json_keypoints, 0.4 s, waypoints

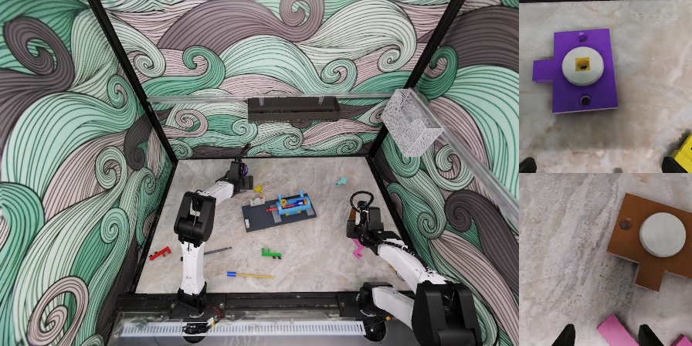R 275 -325 62, 56 -10 -82, -17 -99 1, 46. L 533 172 63, 68 -4 -74, -4 -100 2, 92. Camera -114 61 905, 64 1 -77, -1 -100 -2
{"right": {"points": [207.8, -312.9, 160.9, 280.2, -292.9, 61.6, 269.0, -358.0, 62.3]}, "left": {"points": [451.4, 176.8, 151.0, 530.3, 116.2, 63.7, 534.7, 227.9, 61.7]}}

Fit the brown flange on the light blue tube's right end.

{"right": {"points": [200.8, -317.2, 150.8, 287.6, -319.3, 61.7, 262.0, -379.9, 62.5]}, "left": {"points": [463.4, 181.6, 143.9, 550.8, 129.1, 59.6, 546.3, 240.7, 59.3]}}
